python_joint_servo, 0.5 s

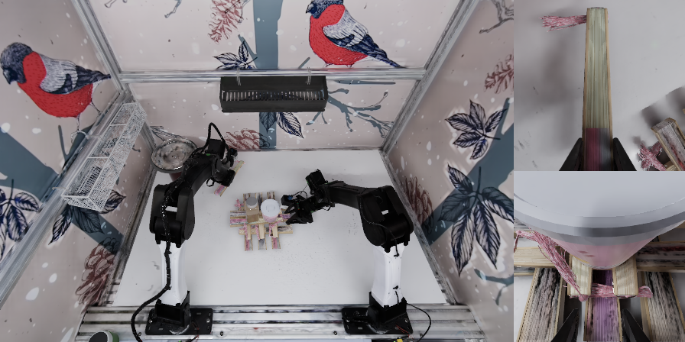R joints 19 121 75 -30 -42 -68, 357 -62 23, -6 70 -71, 100 5 -3, 41. L joints -10 124 101 -41 9 15, 508 189 81, 38 -20 -90, -47 -88 -1, 27. Camera -116 55 895, 63 1 -77, 0 -100 -1
right.servo_j([0.328, 2.117, 1.315, -0.528, -0.734, -1.184])
right.gripper.move(0.041)
left.servo_j([-0.168, 2.170, 1.764, -0.714, 0.151, 0.268])
left.gripper.move(0.027)

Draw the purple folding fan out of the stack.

right.gripper.move(0.030)
left.servo_j([-0.168, 2.175, 1.772, -0.720, 0.152, 0.272])
left.gripper.move(0.026)
